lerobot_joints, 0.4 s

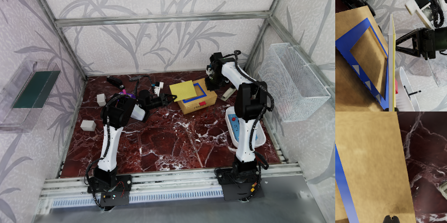R joints 5 122 107 -61 0 -1, 470 -252 104, 25 3 -97, 12 -99 0, 0. L joints -25 133 64 67 48 -64, 425 -35 104, 28 -96 -2, -40 -13 91, 3. Camera -199 32 872, 57 -2 -82, -6 -100 -2
{"right_j1.pos": 5.5, "right_j2.pos": 122.1, "right_j3.pos": 107.1, "right_j4.pos": -60.8, "right_j5.pos": 0.1, "right_j6.pos": -1.1, "right_grip.pos": 0, "left_j1.pos": -24.5, "left_j2.pos": 132.6, "left_j3.pos": 63.6, "left_j4.pos": 67.4, "left_j5.pos": 48.2, "left_j6.pos": -64.3, "left_grip.pos": 3}

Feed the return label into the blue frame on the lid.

{"right_j1.pos": 5.4, "right_j2.pos": 120.8, "right_j3.pos": 106.5, "right_j4.pos": -61.1, "right_j5.pos": -0.3, "right_j6.pos": -2.2, "right_grip.pos": 0, "left_j1.pos": -19.9, "left_j2.pos": 126.0, "left_j3.pos": 59.8, "left_j4.pos": 64.9, "left_j5.pos": 53.2, "left_j6.pos": -22.1, "left_grip.pos": 0}
